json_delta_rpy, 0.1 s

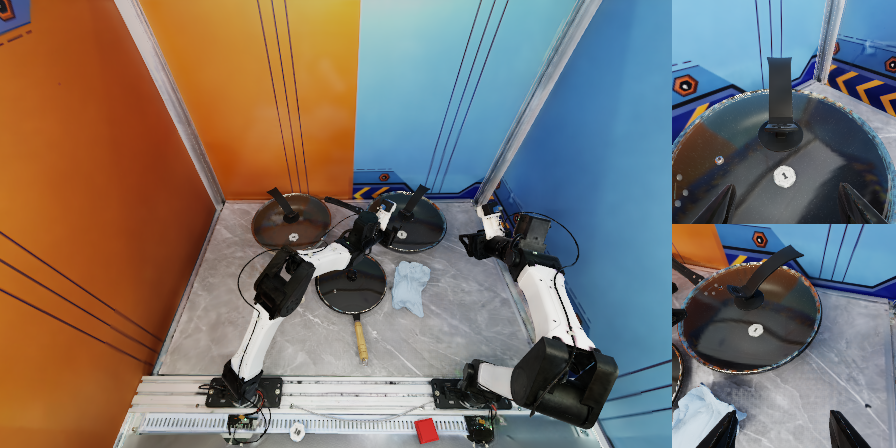R 366 -344 240, 80 24 -56, 28 -96 -1, 56. L 483 -130 174, 71 -66 -24, -68 -74 1, 65. Camera -145 43 885, 66 2 -75, 1 -100 -1

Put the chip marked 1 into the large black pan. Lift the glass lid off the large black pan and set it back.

{"done": true}
